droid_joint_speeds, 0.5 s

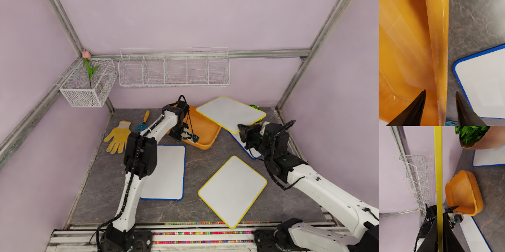R joints 18 71 45 9 -2 86, 388 -170 255, 89 34 -29, -26 -15 -95, 6. L joints -24 139 124 -62 -2 96, 481 104 59, 20 -6 -98, -85 49 -20, 52. Camera -45 56 793, 63 -1 -77, -1 -100 0

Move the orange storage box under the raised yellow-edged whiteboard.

[0.00, 0.00, 0.00, 0.00, 0.00, 0.00, 1.00, 0.00, -0.01, 0.00, -0.01, 0.00, 0.00, 0.40]
